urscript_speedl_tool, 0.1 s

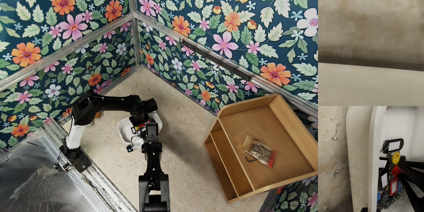R -73 945 425, -26 78 56, -34 -62 70, 9. L -113 985 533, -4 99 13, 84 -4 54, 22. Camera 1010, 0 83 56, 100 0 0

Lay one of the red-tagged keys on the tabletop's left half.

speedl(in_tool([0.000, 0.000, 0.000, 0.00, 0.00, 0.00]), a=5) # right
rq_move(237) # right
speedl(in_tool([0.000, 0.000, -0.003, 0.00, 0.00, 0.00]), a=5) # left
rq_move(218) # left
